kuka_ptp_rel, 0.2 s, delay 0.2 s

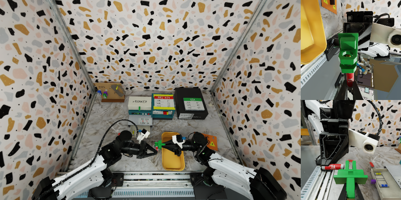R joints 38 57 15 38 -50 -3, 139 -29 210, 3 100 -5, 100 -3 -1, 11. L joints -47 49 28 1 46 -76, 98 21 224, -8 -97 -24, 0 -24 97, 9. Camera -100 59 905, 63 -2 -78, -1 -100 2

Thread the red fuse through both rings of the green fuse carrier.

R: GRIP(3.9)
L: PTP_REL {A1 0.05, A2 0.10, A3 0.16, A4 -0.01, A5 0.06, A6 0.03}
L: GRIP(2.1)
